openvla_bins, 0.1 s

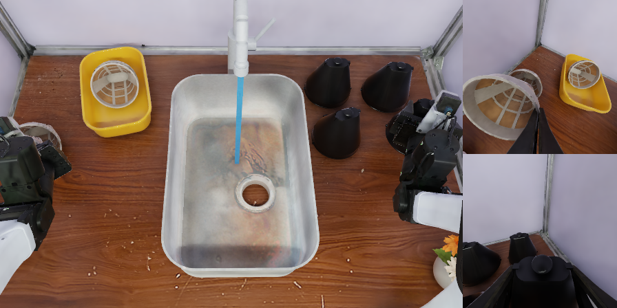R 421 -90 826, 40 -74 54, 92 35 -19, 79. L -388 -9 793, -32 -46 82, 86 -50 6, 3. Camera 853, 1 -45 -89

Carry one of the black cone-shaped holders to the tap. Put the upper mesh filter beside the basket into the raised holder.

128 128 128 128 128 127 103 128 128 128 128 128 128 0
